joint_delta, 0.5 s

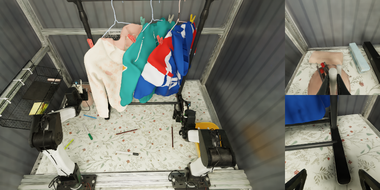R joints -2 88 24 39 4 5, 390 -323 84, 90 -8 -43, -12 -99 -5, 92. L joints 6 107 61 27 0 7, 537 364 156, 94 11 -33, 7 -99 -12, 11. Camera -125 -58 889, 64 0 -77, -2 -100 -1

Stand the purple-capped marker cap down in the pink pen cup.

L504511493506506500489
